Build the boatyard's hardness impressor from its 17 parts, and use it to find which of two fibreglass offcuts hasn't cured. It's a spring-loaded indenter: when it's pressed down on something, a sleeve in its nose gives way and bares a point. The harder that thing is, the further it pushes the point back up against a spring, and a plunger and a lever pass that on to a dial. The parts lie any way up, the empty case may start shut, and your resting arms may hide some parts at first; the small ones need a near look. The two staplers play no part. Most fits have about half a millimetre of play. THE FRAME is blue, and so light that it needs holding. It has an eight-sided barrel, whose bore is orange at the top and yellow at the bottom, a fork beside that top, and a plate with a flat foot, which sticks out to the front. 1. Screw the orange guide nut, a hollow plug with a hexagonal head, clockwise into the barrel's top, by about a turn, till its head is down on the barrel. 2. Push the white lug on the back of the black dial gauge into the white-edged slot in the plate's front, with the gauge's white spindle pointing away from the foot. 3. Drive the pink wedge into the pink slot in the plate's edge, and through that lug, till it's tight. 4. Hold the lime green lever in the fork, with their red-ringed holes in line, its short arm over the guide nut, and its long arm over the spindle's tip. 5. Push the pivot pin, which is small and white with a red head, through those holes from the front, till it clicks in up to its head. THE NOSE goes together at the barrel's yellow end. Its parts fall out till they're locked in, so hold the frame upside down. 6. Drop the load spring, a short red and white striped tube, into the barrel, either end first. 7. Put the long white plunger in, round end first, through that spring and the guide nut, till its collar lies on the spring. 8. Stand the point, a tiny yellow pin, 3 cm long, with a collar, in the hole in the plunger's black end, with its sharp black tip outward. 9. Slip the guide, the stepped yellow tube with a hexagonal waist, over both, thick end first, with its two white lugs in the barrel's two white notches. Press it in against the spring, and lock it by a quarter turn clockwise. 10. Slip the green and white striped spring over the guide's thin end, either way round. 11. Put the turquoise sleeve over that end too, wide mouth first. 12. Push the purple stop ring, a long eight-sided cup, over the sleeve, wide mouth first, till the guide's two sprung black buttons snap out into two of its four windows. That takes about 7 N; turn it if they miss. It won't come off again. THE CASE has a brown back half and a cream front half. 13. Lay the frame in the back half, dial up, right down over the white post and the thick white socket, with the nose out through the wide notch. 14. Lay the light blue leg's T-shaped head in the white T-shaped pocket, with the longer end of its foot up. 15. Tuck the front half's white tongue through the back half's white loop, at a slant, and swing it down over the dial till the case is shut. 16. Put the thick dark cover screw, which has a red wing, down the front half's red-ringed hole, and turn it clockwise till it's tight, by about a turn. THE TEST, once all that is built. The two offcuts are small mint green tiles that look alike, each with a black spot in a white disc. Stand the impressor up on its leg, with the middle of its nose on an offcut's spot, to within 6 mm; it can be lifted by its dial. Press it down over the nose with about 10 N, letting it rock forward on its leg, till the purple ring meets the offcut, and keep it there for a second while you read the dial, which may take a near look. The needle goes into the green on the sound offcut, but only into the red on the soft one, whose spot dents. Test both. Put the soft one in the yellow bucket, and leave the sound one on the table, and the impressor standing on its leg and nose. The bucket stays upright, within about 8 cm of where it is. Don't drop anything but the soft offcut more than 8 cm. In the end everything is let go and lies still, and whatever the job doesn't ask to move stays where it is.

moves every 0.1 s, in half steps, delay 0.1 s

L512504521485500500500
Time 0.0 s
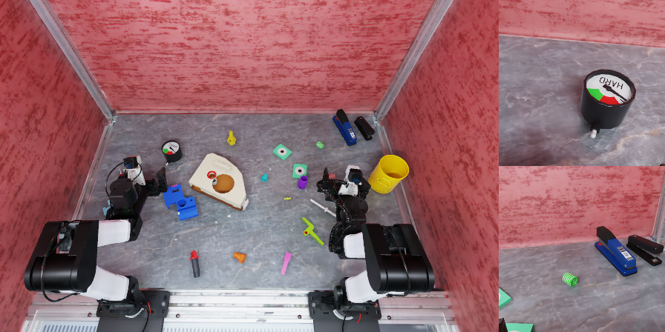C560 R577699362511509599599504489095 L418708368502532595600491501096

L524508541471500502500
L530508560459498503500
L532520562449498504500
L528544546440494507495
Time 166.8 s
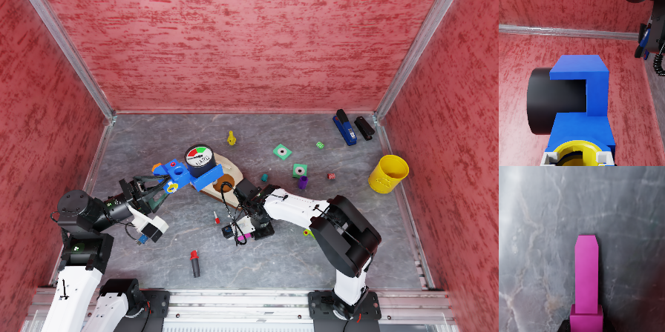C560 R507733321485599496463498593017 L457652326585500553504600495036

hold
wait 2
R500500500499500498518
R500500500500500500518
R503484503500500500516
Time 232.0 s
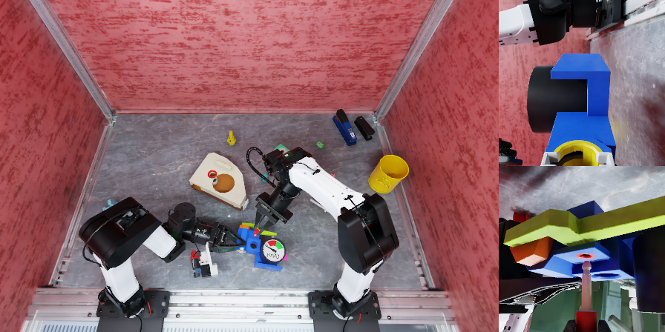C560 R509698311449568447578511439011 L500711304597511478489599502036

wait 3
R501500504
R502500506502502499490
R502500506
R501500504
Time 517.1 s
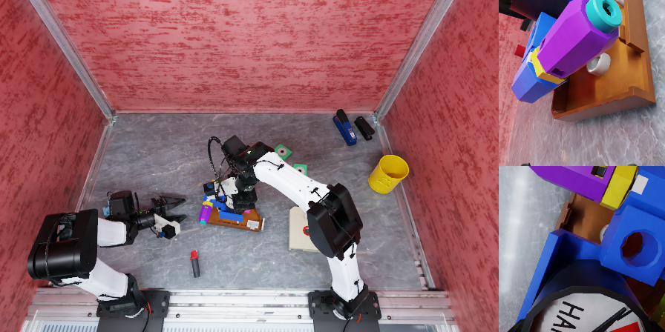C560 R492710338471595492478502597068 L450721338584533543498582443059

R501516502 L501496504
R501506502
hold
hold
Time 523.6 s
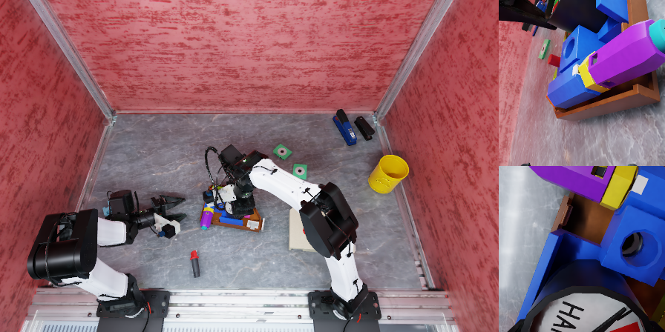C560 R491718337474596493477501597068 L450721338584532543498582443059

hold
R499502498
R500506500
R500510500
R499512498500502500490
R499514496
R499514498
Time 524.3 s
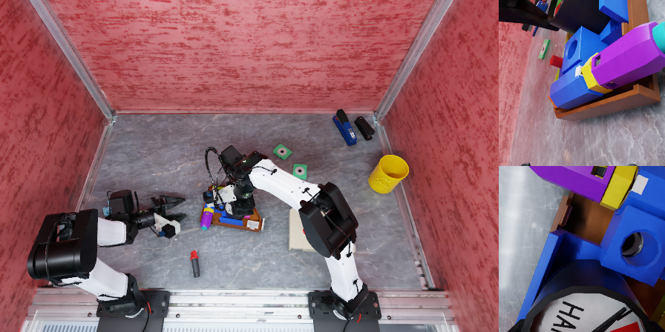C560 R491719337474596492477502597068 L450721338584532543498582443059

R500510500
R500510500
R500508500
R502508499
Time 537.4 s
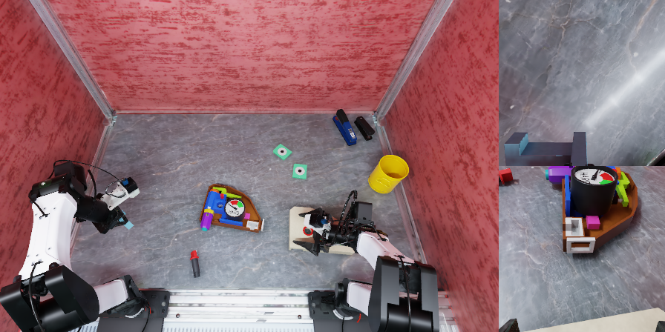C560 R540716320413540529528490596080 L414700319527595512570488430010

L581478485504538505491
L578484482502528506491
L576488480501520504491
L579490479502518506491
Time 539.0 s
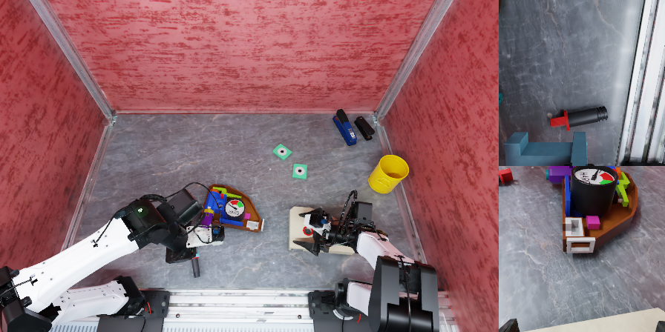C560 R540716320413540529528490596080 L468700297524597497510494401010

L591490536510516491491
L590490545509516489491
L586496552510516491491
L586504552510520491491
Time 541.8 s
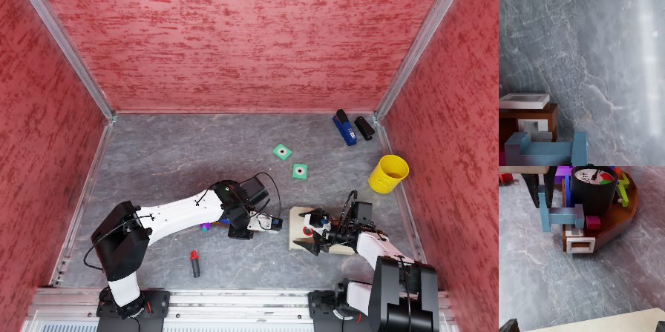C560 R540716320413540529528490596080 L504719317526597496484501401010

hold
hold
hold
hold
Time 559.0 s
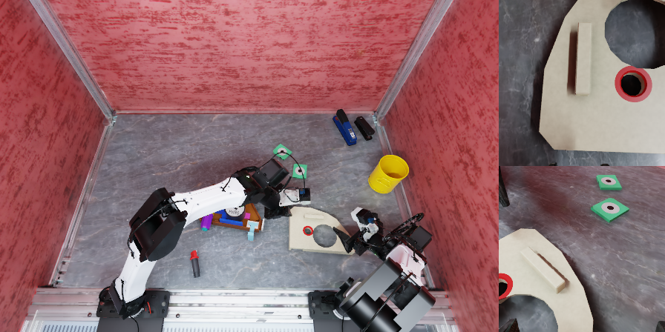C560 R577712325448541575579490561080 L537718335561580498497500400027

R531492508500512500500 L570476484499508475500
R525494507500510500500 L562476484498508478500
R523494508500510500500 L558472485500508479500
R521496509500508500500 L556468486500508479500
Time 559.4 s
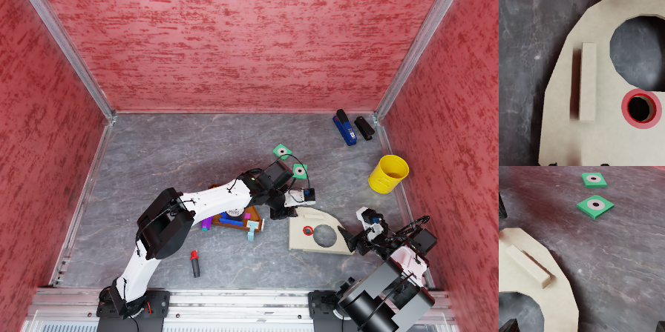C560 R580712326452540578582490556080 L542720335564577498497500400027

R523496506500508500500 L556468484500508479500
R523498506500508500500 L556470484500508479500
R518498505498508501500 L553470483499510482500
R512498505 L547466482499510482500
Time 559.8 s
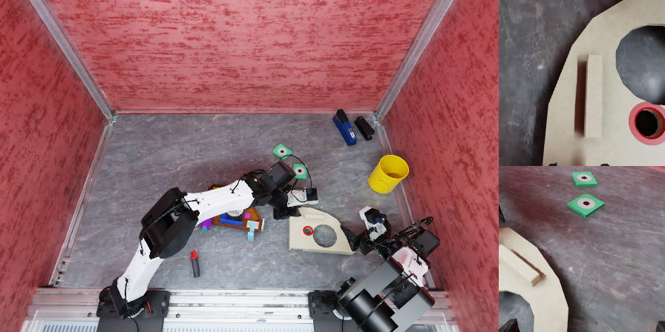C560 R583712326455540580584490553080 L544721336565576498498500400027

R509498504 L542462480499510484500
R507498504 L538462479499508484500
R507498502 L538462479499508484500
R507498502 L536462479499508484500
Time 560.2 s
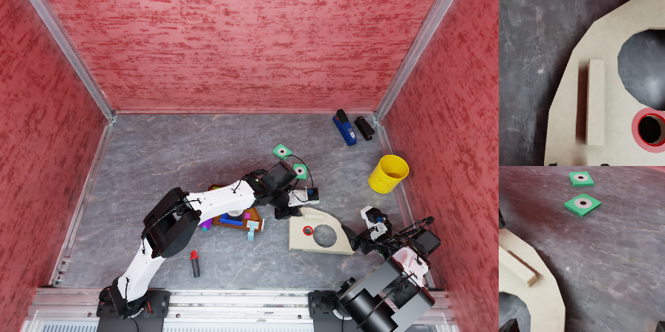C560 R583712327456540580585491552080 L546721336566575498497500400027

R505498503 L532466482500508485500
R505496503 L522474490501506489500
R505496503 L510484497500502494500
R502496501 L501494502
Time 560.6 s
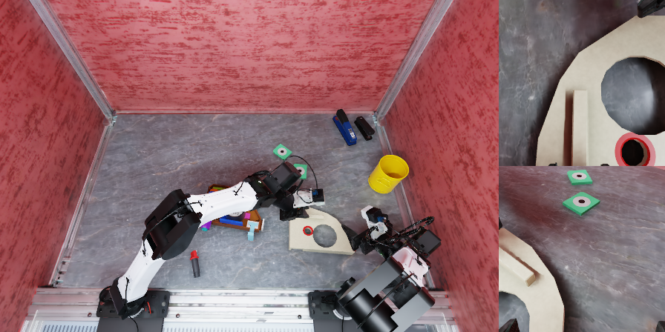C560 R584712327456541580586491551080 L550717333570571495494500400027

L499498502
L497498503
L497498503
hold
L512512499
L525524499
L530530502
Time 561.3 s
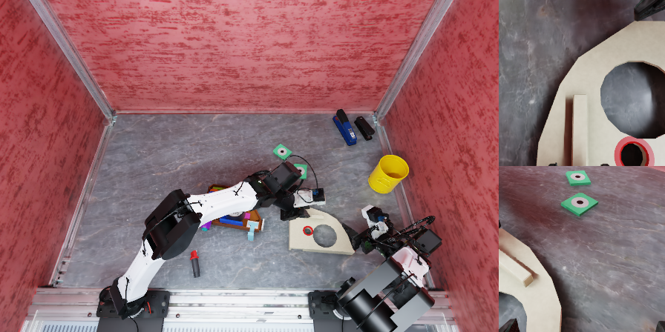C560 R584711327457541580586490551080 L551717333571570495494500400027

L529540498
L522544496
L518536499
L518530503
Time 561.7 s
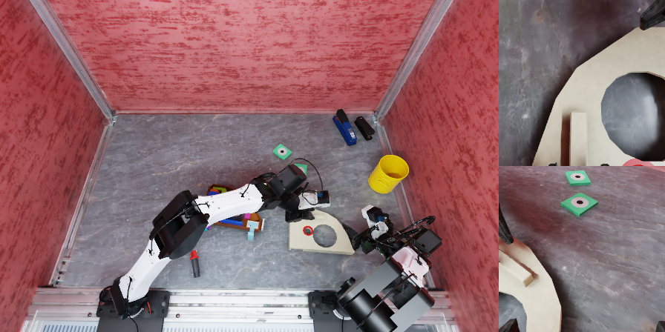C560 R584711327457541581586490551080 L555720333572569494493499400027

L516524506
L514526504
L514528504
L515532502
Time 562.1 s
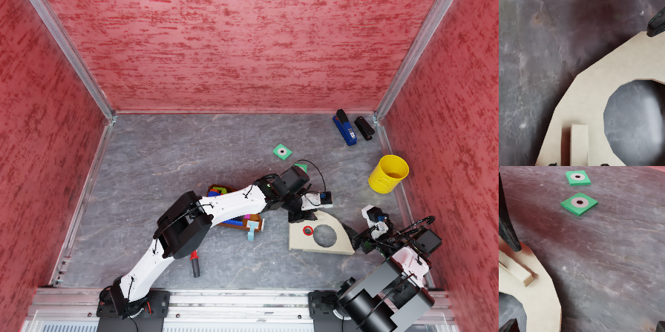C560 R584711327457541581586490551080 L557722333572569494493499400027

L511530503
L507526502
L503520503
L501518504
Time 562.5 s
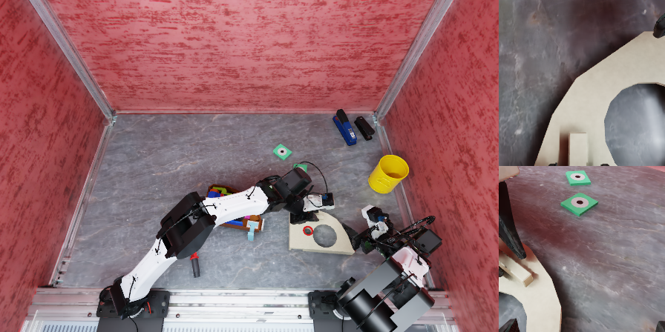C560 R584711327457541581586490551080 L559723333572569494493499400027

L501518504
L501520504
L501518502
L501514502
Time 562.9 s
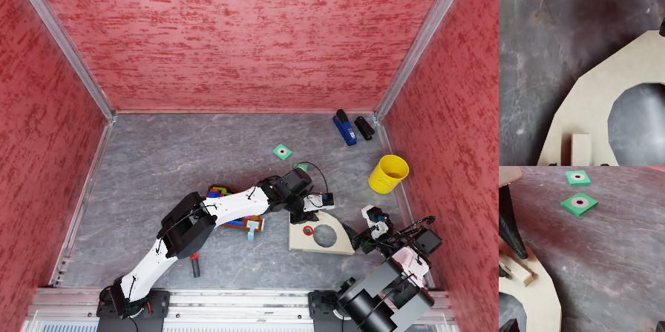C560 R584711327457541581586490551080 L559724333572570495493499400027

L500506500
hold
hold
hold
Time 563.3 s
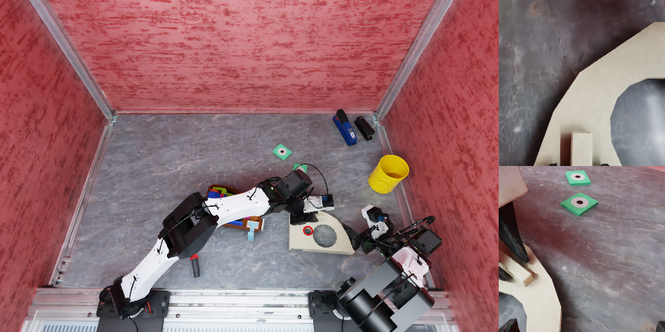C560 R584711327457541581586490551080 L559726333571571496494500400027

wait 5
L500498500500502500473
L500498500500502500473
L500498500500502500489
L500500500500502500490
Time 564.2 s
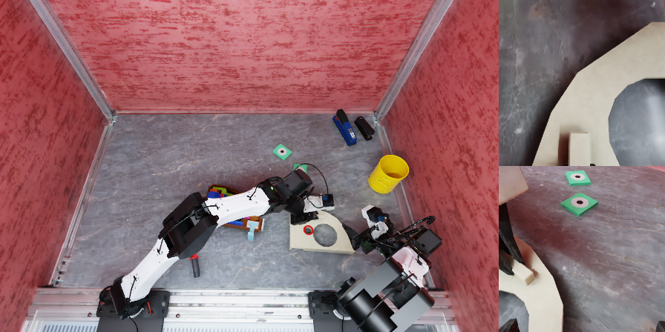C560 R584711327457541581586490551080 L559726333571570496494500400012

L499500498500502500490
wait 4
R500484500 L487488504
R500470500 L475476507500498500490
R500470500 L455458511501498504490
R502478501 L437436512504498507490
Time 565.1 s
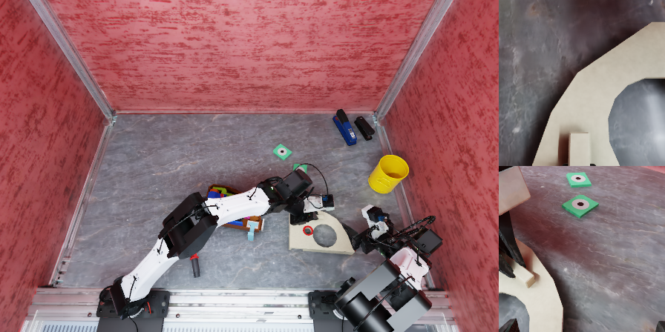C560 R584709327457541581586490551080 L558726333570571495493500400012

R500492500 L430426516507498509490
R502496499 L424416520510500512490
R502494501 L420418517511500516490
R503494503 L412430513510500520490
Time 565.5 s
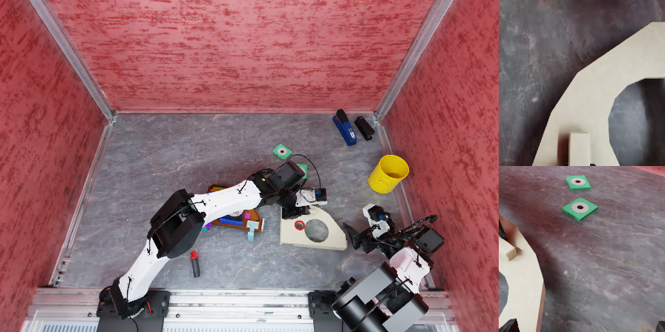C560 R584708326457541581586490551080 L550718335567574496493501400012

R488494503502490499500 L406436512509500523490
R472496504502482499500 L399438512508500521490
R459498501502476499500 L398442513507500519490
R444508499502470501500 L395448511509502516490
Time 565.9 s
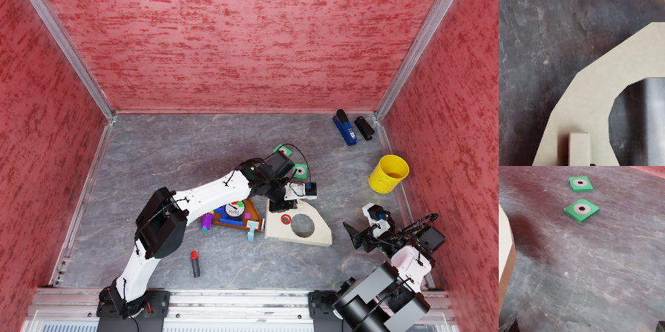C560 R583707327454541579584489554080 L538710337560580497492502400012

R439514497503468503500 L390458507507502517490
R437518497504466505500 L388470503505502517490
R434520496504466505500 L389478505503502518490
R432522495506464507500 L390480509502504516490
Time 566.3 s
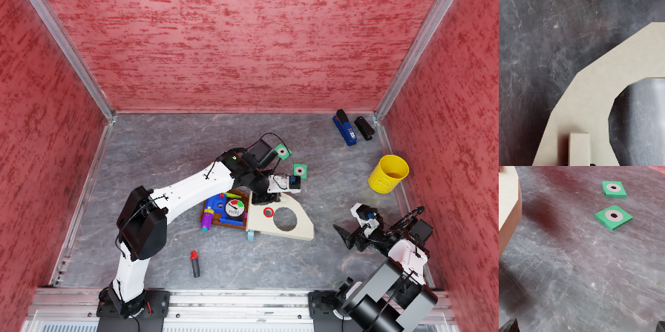C560 R574710327442541571574489567080 L525704339555583498491504401012

R431524493506466507500 L391482510502504514490
R431526491506466507500 L392482514500506515490
R431524491505466505500 L394482516500506515490
R435522491507466504500 L401482516498508515490
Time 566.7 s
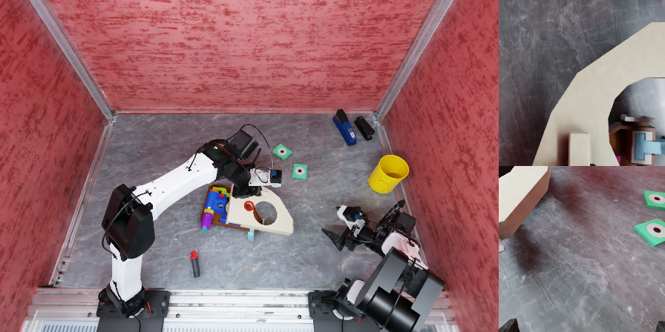C560 R564713326430540559560490579080 L510703344549587498490503401012

R435524491508466506500 L404476521498508513490
R434526488506466507500 L408470528499510511490
R434524488506468507500 L413476531496510509490
R432524486506466507500 L432502515493508510490
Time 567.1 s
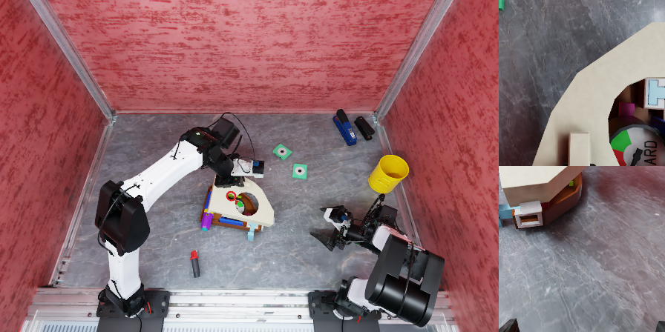C560 R554717326419538545544489589080 L496700351545589499488505401012

R432524488505466509500 L451524497488508510490
R438524488503468510500 L468536484488508510490
R460514491502480508500 L480528481490506507490
R467506495504484507500 L486524481491504505490
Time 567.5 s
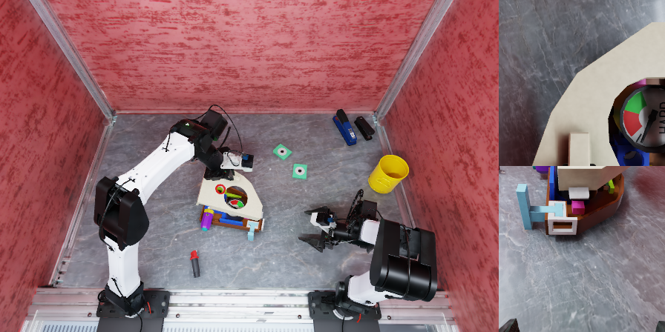C560 R545722324412537530528488595080 L490700355543590498485504401012

R470504496504486507500 L488528479491502505490
R467508493500484506500 L488530480489500505490
R469506494500486506500 L491526482490500503490
R474504495500488506500 L492520486492500502490
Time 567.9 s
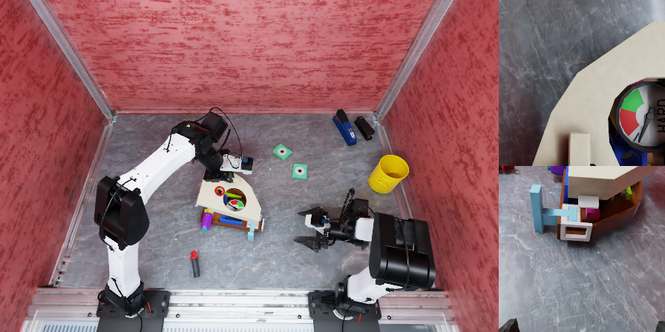C560 R541723323410536524520487597080 L489702354542591496484503401012

R476504496500490506500 L492522486492500502490
R477504494498490507500 L492522486492500502490
R476504495498490507500 L492522486492500502490
R480502495500490506500 L492522486492500502490
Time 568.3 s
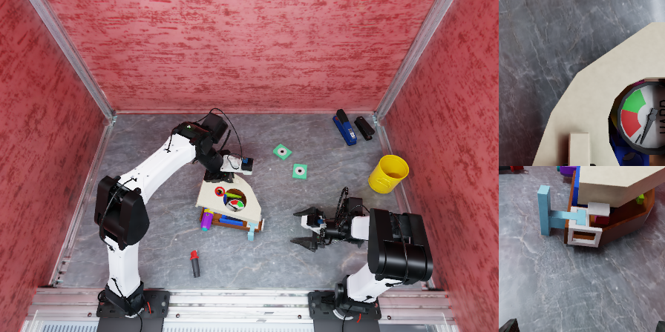C560 R538724323408535520516486598080 L489703354542591496484503401012

R484500496500494506500 L492518486492500502490
R491498496498496507500 L492516486492500502490
R492498494497498505500 L492516486492500502490
R491500492495498505500 L492516486492500502490
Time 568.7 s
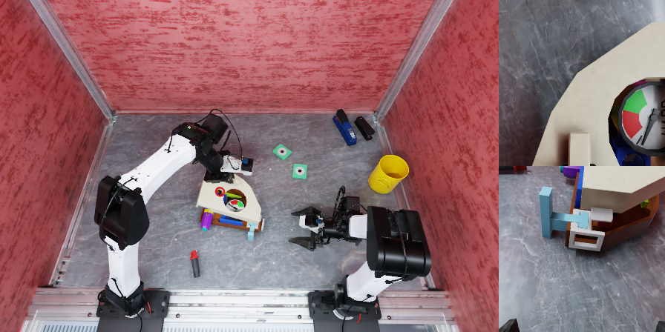C560 R537725323408534518514485598080 L489704354542591496484503401012

R491500492497498505500 L492512488494500502490
R493500491497498505500 L495506491
R495502491 L496502495
R498502492
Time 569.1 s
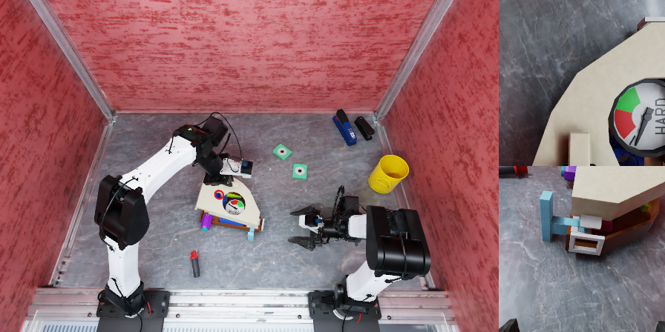C560 R536724323407533517513485598080 L489706353541591493484500401012

R498502494 L498496501
L498494501
L498494501
L500496500
L500496500
L500496500
L500496500
L500496500
L500496500
L500496500
L500494500
L500496500
L500494500
L500494500
L500496500
L500496500
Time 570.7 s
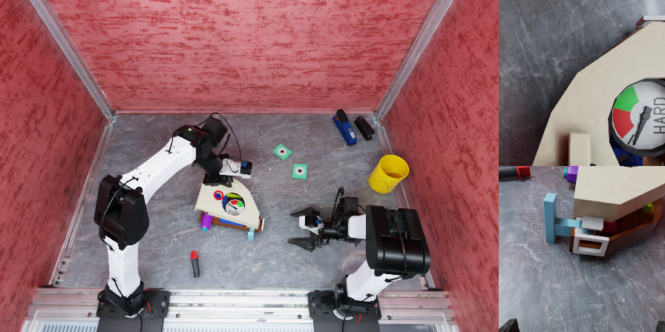C560 R536724322407532517513487598080 L488706352541591493484500401012

hold
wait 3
L504504499
L509506495
L509510495
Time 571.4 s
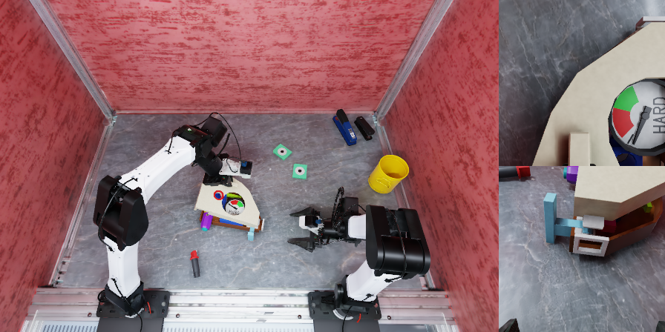C560 R536724322407532517513487598080 L488706352541591493484500401012

L510510497
L510510499
L512510499
L510510497
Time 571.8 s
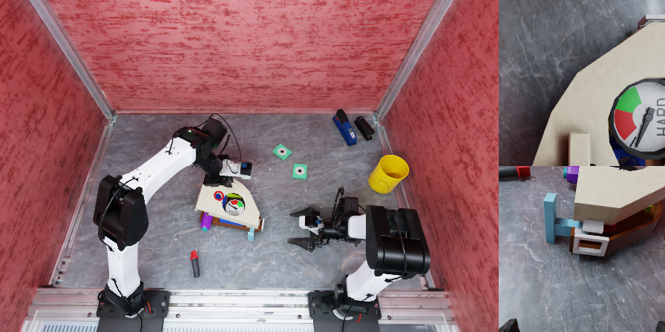C560 R536724322407532517513487598080 L488707352541591494484501401012

L510508497
L508504498
L508504498
L507504496
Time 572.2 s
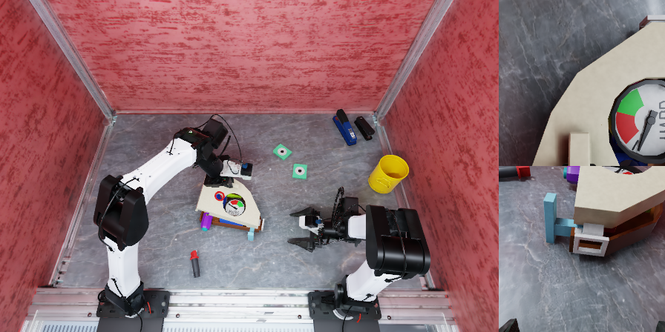C560 R536724322407532517513487598080 L489708352542591494483501401012

L505504496
L505504496
L502504499
L500504500
L498504501
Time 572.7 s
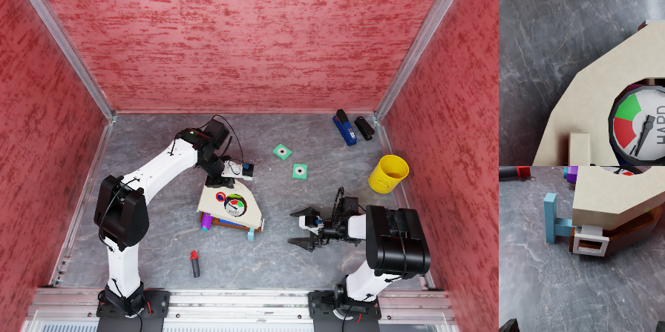C560 R536724322407532517513487598080 L490708352542591494484501401012

L499504502
L499504502
L498504501
L500504500
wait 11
L497504503
L493504504
L493504504
L495504504
L497504503
L497504503
L496504501
L498504501
L498504501
L498504501
hold
hold
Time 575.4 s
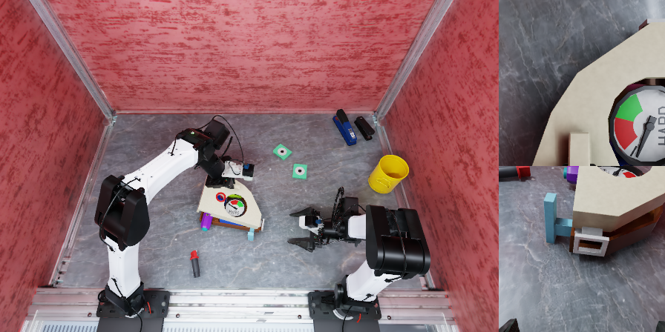C560 R535724322407532517513487598080 L490709352541591494484500401012

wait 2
L504500499
L507502496499502498490
L510502497
L512502497
L513504496
L515504496
L514504498
L514504498
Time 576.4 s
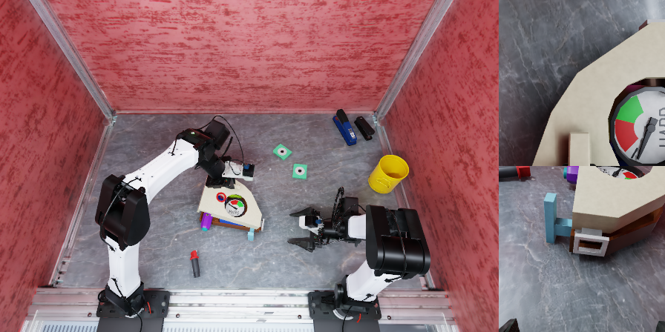C560 R535724322407532517513487598080 L490709352542591493484500401012

L514504498
L512502497
L510502497
L510502497
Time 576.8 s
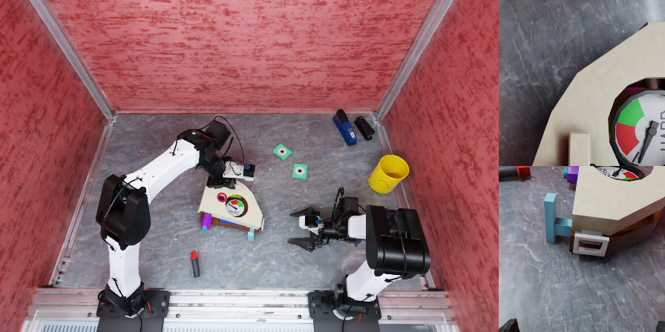C560 R535724322407532517513487598080 L491709352542591493483500401012

L510502497
L508502498
hold
hold
hold
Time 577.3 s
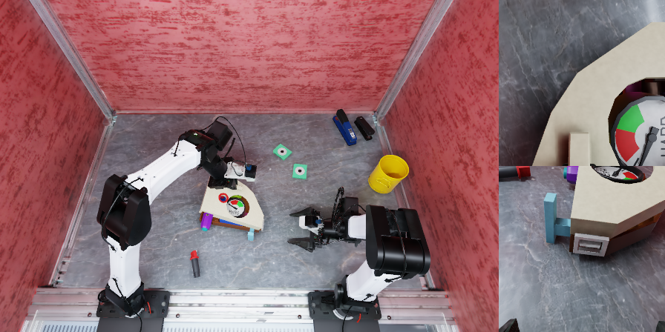C560 R535724322407532517513487598080 L492710352542590493483500401012

hold
L495504504499498496490
L491508507497500490490
L489512505496500487490
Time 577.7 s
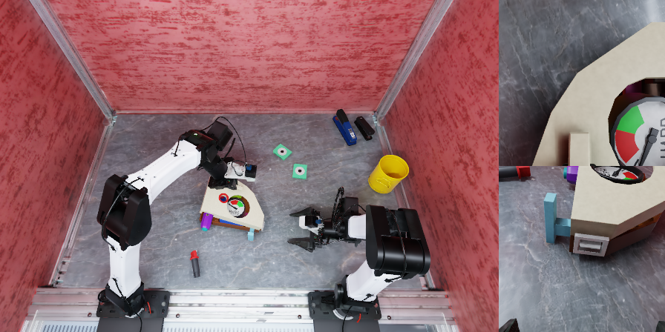C560 R535724322407532517513487598080 L492710352543590493484500401012

L487512504498500484490
L487510504498502484490
L487508504502502485490
L489504505504504486490
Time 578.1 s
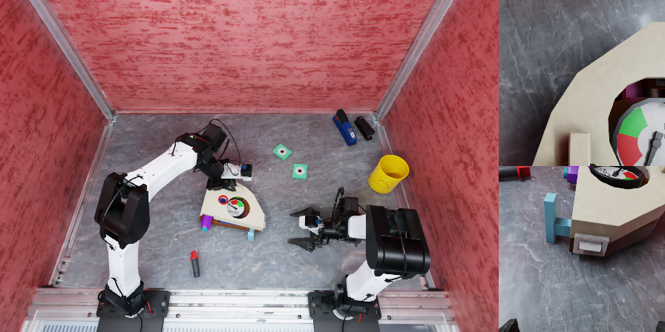C560 R535724322407532517513487598080 L491713352550586490486496401012

L489504505506504486490
L489504505507506488490
L487504506507506488490
L487510506504504484490
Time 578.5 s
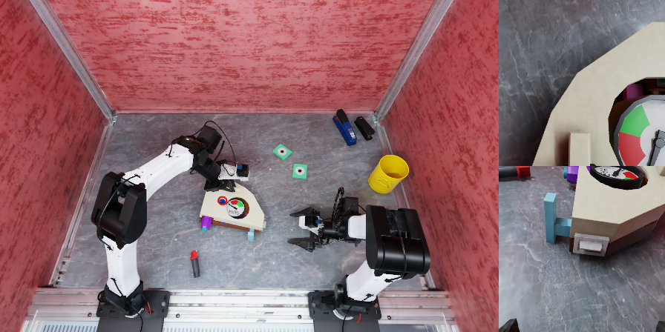C560 R536724322407532517513487598080 L490714352555583489485497401012

L485514504501504483490
L483520505501504483490
L481524507502504485490
L481524505504504493490
